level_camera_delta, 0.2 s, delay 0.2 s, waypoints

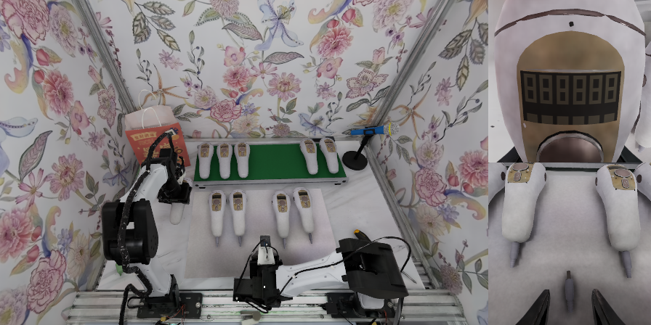R 62 827 282, -1 60 80, 100 -2 2, 42. L -252 783 468, 4 99 10, 100 -4 -6, 59. Camera 875, -1 76 64, 100 1 0

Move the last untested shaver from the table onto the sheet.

R501501500500500500500 L548496496499501503475
